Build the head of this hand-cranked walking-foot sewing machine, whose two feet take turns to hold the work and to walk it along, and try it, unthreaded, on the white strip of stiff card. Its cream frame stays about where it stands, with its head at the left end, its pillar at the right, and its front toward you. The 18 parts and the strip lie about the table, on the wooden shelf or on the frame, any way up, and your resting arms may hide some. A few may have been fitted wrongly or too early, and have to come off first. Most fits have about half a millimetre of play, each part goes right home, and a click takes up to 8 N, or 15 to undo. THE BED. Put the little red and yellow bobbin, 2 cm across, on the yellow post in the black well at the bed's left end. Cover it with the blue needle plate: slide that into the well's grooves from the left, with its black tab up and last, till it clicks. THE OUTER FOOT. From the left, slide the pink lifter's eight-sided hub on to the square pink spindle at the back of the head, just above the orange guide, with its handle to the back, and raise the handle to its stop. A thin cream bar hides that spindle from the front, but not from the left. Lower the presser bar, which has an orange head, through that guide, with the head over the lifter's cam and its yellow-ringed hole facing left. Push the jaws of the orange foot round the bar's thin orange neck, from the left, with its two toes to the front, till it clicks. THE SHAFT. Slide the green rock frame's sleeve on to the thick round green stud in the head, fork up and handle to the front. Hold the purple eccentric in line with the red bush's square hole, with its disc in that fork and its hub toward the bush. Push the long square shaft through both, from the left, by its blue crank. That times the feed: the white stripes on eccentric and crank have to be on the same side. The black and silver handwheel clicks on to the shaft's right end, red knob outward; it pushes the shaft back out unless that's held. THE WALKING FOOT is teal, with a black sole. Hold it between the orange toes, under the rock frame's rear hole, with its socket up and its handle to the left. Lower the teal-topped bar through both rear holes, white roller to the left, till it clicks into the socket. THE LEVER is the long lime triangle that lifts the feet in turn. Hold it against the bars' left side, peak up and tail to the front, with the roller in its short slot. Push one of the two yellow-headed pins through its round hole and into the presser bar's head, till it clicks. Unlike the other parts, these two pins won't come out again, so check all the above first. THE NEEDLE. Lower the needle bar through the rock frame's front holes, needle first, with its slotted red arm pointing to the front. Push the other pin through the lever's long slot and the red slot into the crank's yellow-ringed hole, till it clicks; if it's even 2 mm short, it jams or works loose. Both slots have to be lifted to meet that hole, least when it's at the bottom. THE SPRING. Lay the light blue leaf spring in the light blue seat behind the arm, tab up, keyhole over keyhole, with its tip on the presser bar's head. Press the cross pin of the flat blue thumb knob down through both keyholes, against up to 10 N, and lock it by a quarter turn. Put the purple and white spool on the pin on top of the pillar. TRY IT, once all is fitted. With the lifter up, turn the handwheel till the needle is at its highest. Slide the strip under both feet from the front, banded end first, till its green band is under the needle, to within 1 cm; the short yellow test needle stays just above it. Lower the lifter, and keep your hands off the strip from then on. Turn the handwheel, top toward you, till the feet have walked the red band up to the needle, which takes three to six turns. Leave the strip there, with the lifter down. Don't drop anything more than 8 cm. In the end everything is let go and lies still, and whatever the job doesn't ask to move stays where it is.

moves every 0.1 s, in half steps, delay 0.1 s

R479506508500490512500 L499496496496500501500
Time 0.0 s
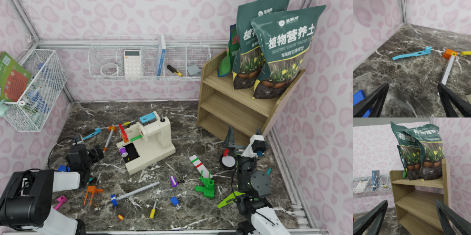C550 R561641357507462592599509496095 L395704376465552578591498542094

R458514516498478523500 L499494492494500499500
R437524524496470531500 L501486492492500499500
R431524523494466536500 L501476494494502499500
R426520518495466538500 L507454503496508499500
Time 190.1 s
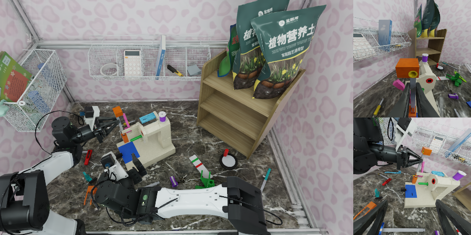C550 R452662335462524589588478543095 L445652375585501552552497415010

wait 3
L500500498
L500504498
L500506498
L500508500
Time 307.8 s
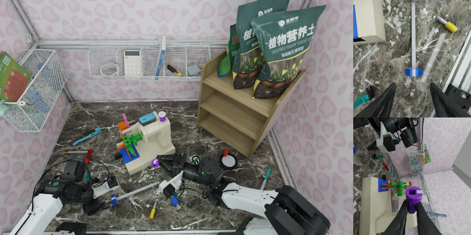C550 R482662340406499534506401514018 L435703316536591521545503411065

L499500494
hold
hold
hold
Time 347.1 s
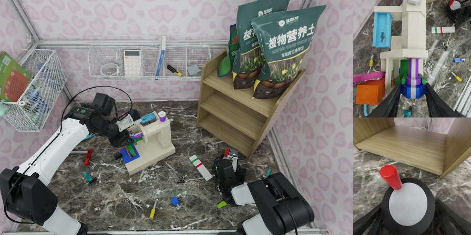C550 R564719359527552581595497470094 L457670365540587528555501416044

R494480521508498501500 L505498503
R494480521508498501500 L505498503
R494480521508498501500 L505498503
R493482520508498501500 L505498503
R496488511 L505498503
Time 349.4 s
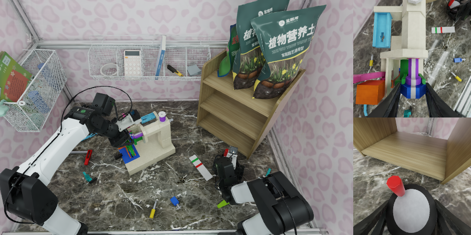C550 R563716362526549583596499471084 L457670365540587528555501416044

R500500500500500500460 L503498504
L505498503
L505498503
L505498503
L505498503
L505498503
L505498503
L505498503
L505498503
R502500487489500498490 L505498503
R504498477481500495490 L505498503
R491476483479498506490 L505498503
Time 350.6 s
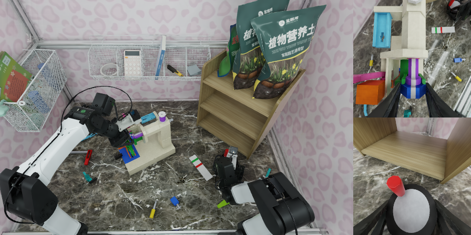C550 R563716361526550583596498471084 L457670365540587528555501416044

R477456496481496518490 L505498503
R459454512484496533490 L505498503
R452466517483496542490 L505498503
R446484516478496547490 L505498503
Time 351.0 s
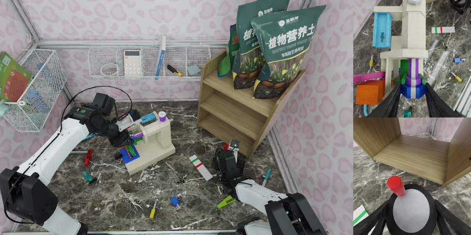C550 R559706363519554582596506473084 L457670365540587528555501416044

R440488517477496551490 L505498503
R435482522477496553490 L505498503
R431480525475496553490 L505498503
R429478523473494554490 L505498503
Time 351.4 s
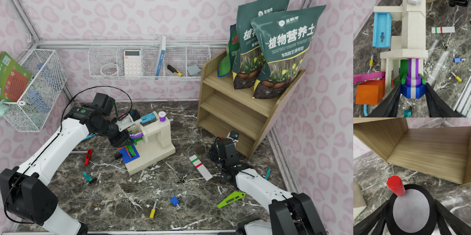C550 R551702367506562578594524474084 L457670365540587528555501416044

R429476521473494554490 L505498503
R426474520473492552490 L505498503
R424474518473492552490 L505498503
R424472516471492552490 L503498504
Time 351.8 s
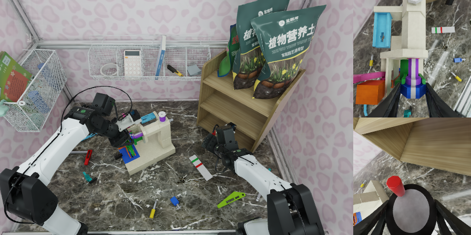C550 R540696372485569571585546473084 L457670365540587528555501416044

R424468516471492552490 L505498503
R426466516471492552490 L505498503
R427464513469492552490 L505498503
R429464511469492551490 L505498503
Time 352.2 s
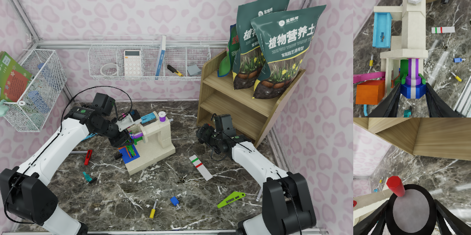C550 R529690376466570563572562470084 L457670365540587528555501416044

R429462511467492551490 L505498503
R431462511467492551490 L505498503
R433462512466492549490 L503498504
R439464511466492547490 L505498503
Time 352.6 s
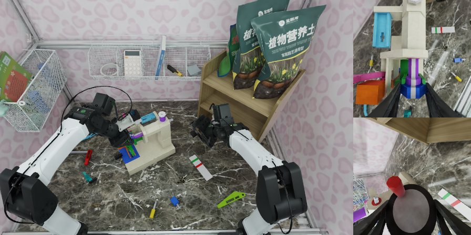C550 R520684379451568554560572464084 L457670365540587528555501416044

R441464513468492545490 L505498503
R449466511471492540490 L505498503
R455470512472492536490 L505498503
R461474511475492531490 L505498503
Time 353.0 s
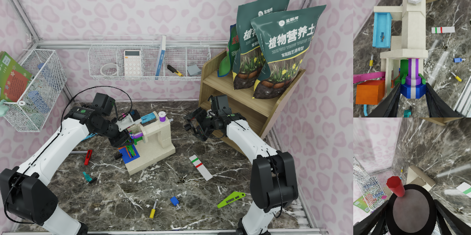C550 R512678383437563545545577456084 L457670365540587528555501416044

R465478510476494527490 L505498503
R467482510480494522490 L505498503
R468484514481494520490 L505498503
R469490518486494515490 L505498503
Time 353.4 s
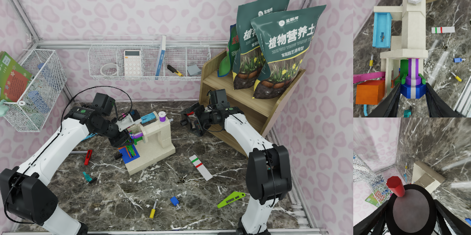C550 R508674386429559539537578450084 L457670365540587528555501416044

R469496518488496512490 L505498503
R470502514491496508490 L505498503
R477502508491496508490 L505498503
R475500507495494505490 L505498503
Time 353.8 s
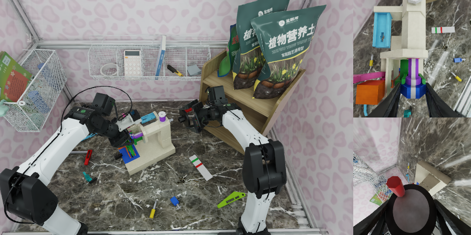C550 R505673390427557538533578447084 L457670365540587528555501416044

R473498507495494505490 L503498504
R471500507497494505490 L505498503
R469502508495494505490 L505498503
R472504505495494505490 L505498503
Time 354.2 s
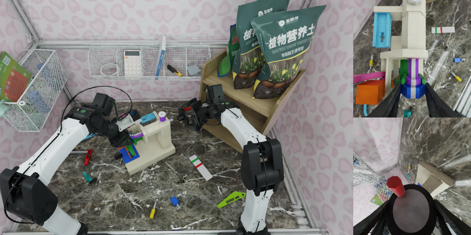C550 R504672392427557538533578447084 L457670365540587528555501416044

R476502504497494505490 L505498503
R480500500496494503490 L505498503
R481498497496494503490 L503498504
R481500497496494503490 L505498503
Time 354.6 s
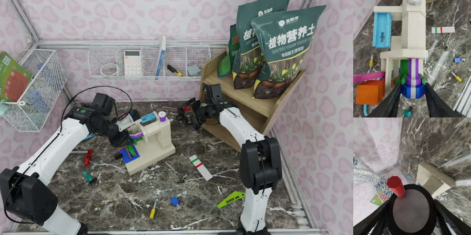C550 R503673393426557537533578446084 L457670365540587528555501416044

R483502497496494503490 L505498503
R485504495496496503490 L505498503
R491502496 L505498503
R495498497 L503498504
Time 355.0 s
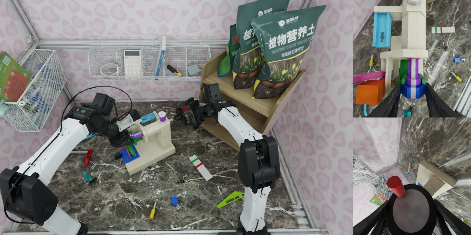C550 R501673393426557536533577446084 L457670365540587528555501416044

L505498503
L505498503
L505498503
L505498503
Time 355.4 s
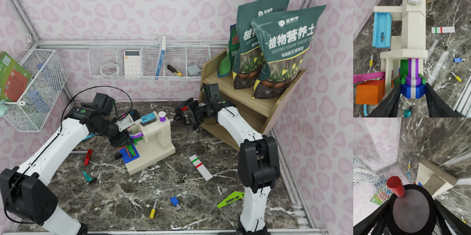C550 R501673393425556535533577446084 L457670365540587528555501416044

R494500499 L505498503
R489500496502498500490 L505498503
R489500498 L503498504
R494500499 L505498503
L505498503
L505498503
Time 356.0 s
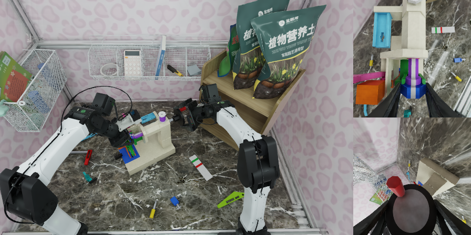C550 R499673392424556534533577446084 L457670365540587528555501416044

L503498504
L505498503
L505498503
L503498504
R498500502 L503498504
R496498501 L505498503
R494500499 L505498503
R491500496 L503498504
R493500493 L505498503
R492502491 L505498503
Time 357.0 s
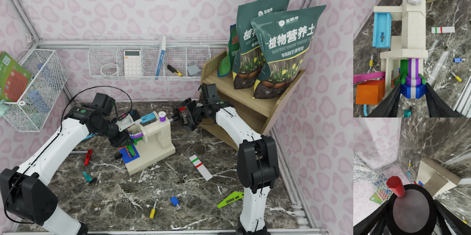C550 R498673392424556534533578447084 L457670365540587528555501416044

R497502492 L503498504
R497502492 L505498503
R499500494 L505498503
R499498496 L505498503
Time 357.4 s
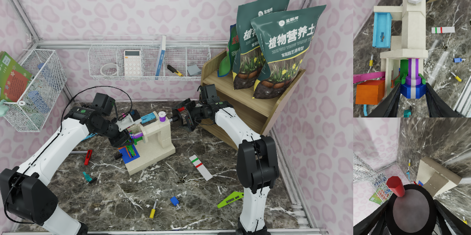C550 R498673392424556534533578446084 L457670365540587528555501416044

R499498496 L503498504
R499498494 L505498503
R499498496 L505498503
R499496496 L505498503
R501498496 L503498506
R499498496 L503498504
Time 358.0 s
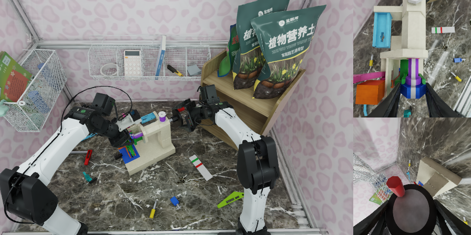C550 R498673392425556535533578447084 L457670365540587528555501416044

R499498496 L505498503
R499498496 L505498505
R499498496 L505498505
R495498495 L505498505
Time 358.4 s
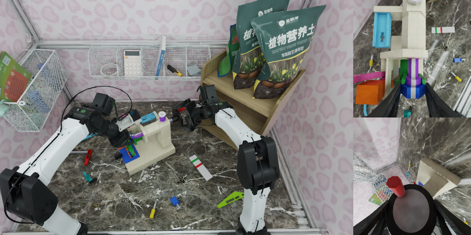C550 R498673392425556535533578447084 L457670365540587528555501416044

R489498494 L507496505
R484498491498498502490 L507496507
R479498488 L509496506502502498490
R475498484499494506490 L509496506
R470498483499492506490 L510496508
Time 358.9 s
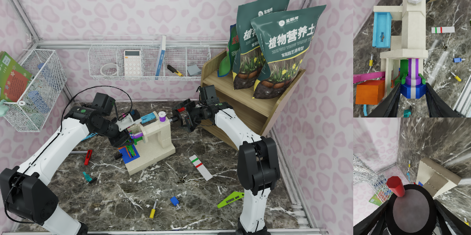C550 R497673391425556535533578446084 L457670365540588527555501416044

R477498486497492507490 L512494508504502497490
R481498485497492507490 L512494510503502495490
R476496482495490507490 L512494510505504495490
R472494479496488509490 L514494510505504495490
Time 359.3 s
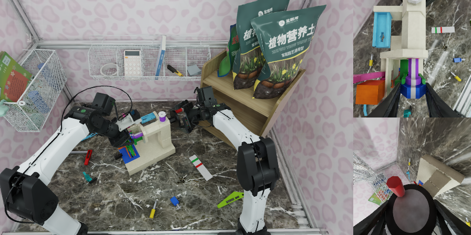C550 R495673390425556535533578446084 L457670365540588527555501416044

R469494473496486509490 L514492512505504495490
R464494470494484509490 L514492512505502495490
R468492471494484509490 L516492511505504495490
R466492470494482511490 L517490513507504495490
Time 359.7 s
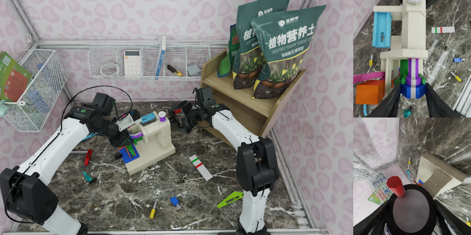C550 R493673389424556534533578446084 L457670365540588527555501416044

R461490464492480512490 L519490513507504493490
R458490461492478514490 L519490513507504493490
R454490458492478514490 L519490515507504493490
R451488454491476516490 L519488515509504492490
R446488451491474516490 L521488514509504492490
R441488446489472518490 L521488516509504492490
R439486442489470518490 L523486516509504492490
R434486439489468518490 L524486518509506492490
R431486435489466520490 L524486518511506492490
R427484434489464520490 L524486518510506490490
R427486434489464520490 L524486518510504490490
R427484434489466520490 L524486518508504490490
R429484434489466520490 L524486518510506490490
R429484434489466520490 L524486518510506490490
R429484434489464520490 L524486518510506490490
R429486434489464520490 L524486518510504490490
R429484434489464520490 L524486518508504490490
R429484434489466520490 L524486518508504490490
R441488446491472516490 L521488514509504492490
R454490458492478514490 L516490511507504495490
R463492466494482511490 L514492508505504495490
R471494473496486509490 L511494506503502495490
R476494478497488507490 L509496504
R476494478497488507490 L509496504
R480496481497490505490 L509498502502502498490
R483496487499492504490 L507498503
R488498490498494502490 L506498501
R493498493498496502490 L504500499500502500490
R498500498500498500490 L504500497
R498500500500500500490 L502502498
R498500500500500500514 L502500498500500500521
R498500500500500500512 L504500497500500500521
R498500500500500500511 L504502497500500500520
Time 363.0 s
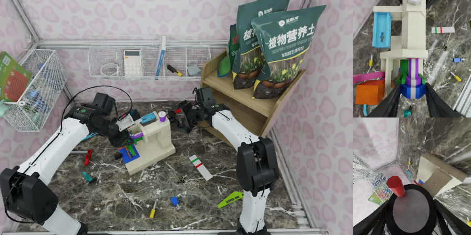C550 R493673389424556534533578446089 L458669365541587527554501416054

L487504498
R509500504 L478506500497494507500
R509500504 L479508498497494507500
R507500505 L479506498497496507500
R505500503 L481506497497496507500
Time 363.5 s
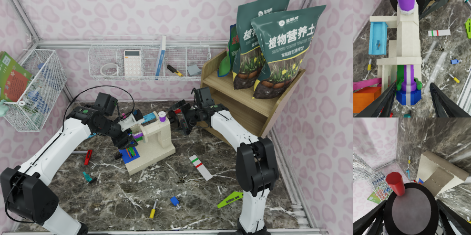C550 R492673388424556533533578446094 L460669365543586527552500415064

R505500503 L485506497497496507500
R505500503 L491504496
R505500503 L495502497
R502500502
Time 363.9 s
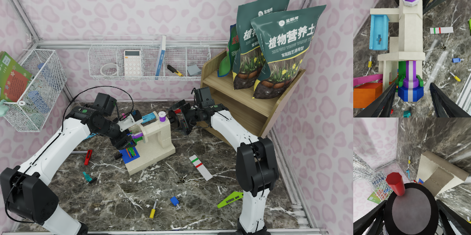C550 R492673388424556533533578446094 L458670364540588526554501416064

hold
hold
hold
R516492487498498500500 L489480484496500499500
R534482473494496499500 L476464468490500500500
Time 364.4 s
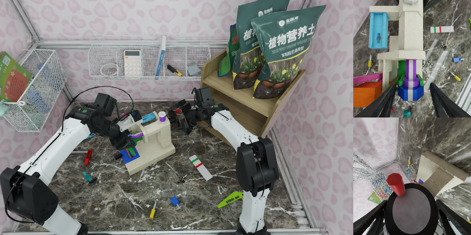C550 R493673389424556533533578446094 L458670364540588526554500416064

R555472466495496497500 L463452464486490499500
R566464459495494497500 L459440467485484497500
R568484447498494490500 L468460469483478495500
R565508435497494484500 L477482472481474495500
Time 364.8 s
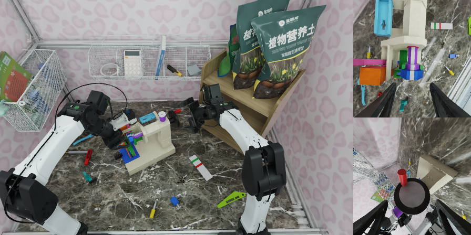C550 R502667387426556536533578446094 L452666361536591522559495420064

R560528428496496480500 L483500475479472496500
R558544426496496478500 L482506479481472495500
R558550428496496476500 L478510480479470498500
R558552430497496474500 L474514478479470498500
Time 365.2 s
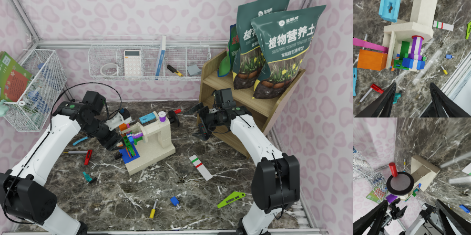C550 R511668378429561536538576447094 L449667359534592518568488428064

R540540450498496480500 L483506485486478499500
R539540448498496480500 L481508485486478501464
R545546445498496478500 L477508486484476503464
R555554433495496474500 L471514485482472503480
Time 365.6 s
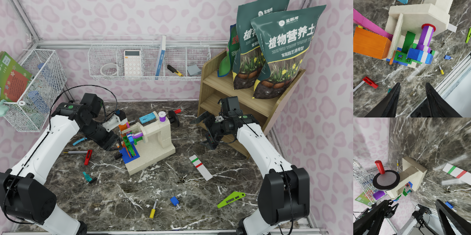C550 R519673368436567537545572447094 L445669358532594513577482439039

R541542448496496478500 L475512488486478503500
R541542448498494478460 L475514488484476503500
R545548445498492476460 L473514489484474503500
R557558433497494472460 L467518488481470506500
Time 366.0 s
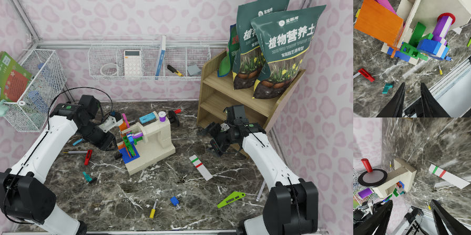C550 R526678361442573538552568449065 L441672357530595510584479450028

R541544448496494478475 L474516491485478505500
R544544449496492478485 L474516491485478505500
R549548448498490476500 L472520491483476505500
R559558434497490472500 L468526490479470506500
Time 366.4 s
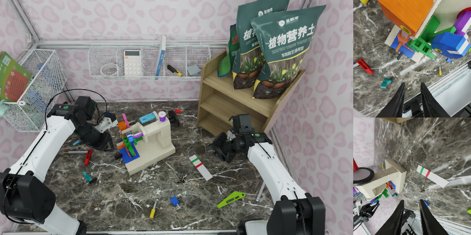C550 R534683353450577538559563451031 L436673356527596508590478462028

R545546445496490476500 L474522491483476505500
R547542447496490476500 L474524491481476506500
R553544447493488475500 L472524491480476504500
R565554435493488471500 L468526492478472504500
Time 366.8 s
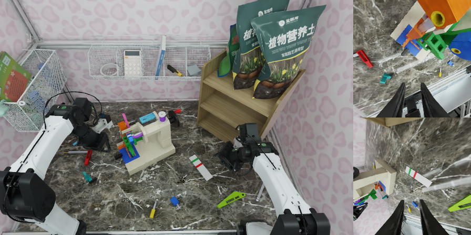C550 R542689346458582539567558453031 L432676356524597505594478474028

R549542444492488477500 L474522491483478505500
R551540448489488476500 L476522490483476505500
R560540448487488474500 L473524489481474506500
R573546442484488470500 L468528490478470504500
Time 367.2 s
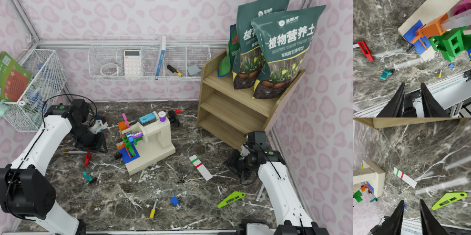C550 R551693340467586539574550455031 L428678356522598502597478487028

R554538449483488477500 L473524489480476504500
R555536455482488477500 L475524488480476504500
R562536460478490478500 L475524488480474504500
R580542459473494474500 L469528487478472504500
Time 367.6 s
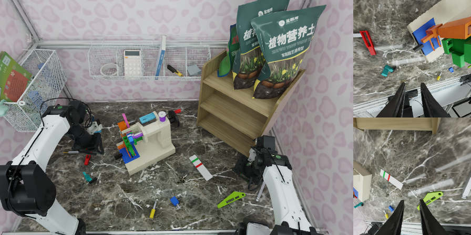C550 R562697336477590537580539455031 L423682356521598498598479501028

R559538465474492480500 L475524486480476504500
R558536471472492483500 L477524486480476504500
R565534476472494481500 L475526484478474504500
R582536479468496479500 L470530483476470504500
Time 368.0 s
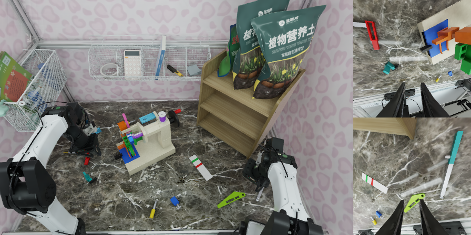C550 R573702332487595528583526451031 L419685356520598494597481514028

R560522485477496484500 L477526484478478504500
R561520489475494486500 L474528482476474504500
R567522490473494487500 L468530481474470505500
R561522491473496489500 L470528479476470504500
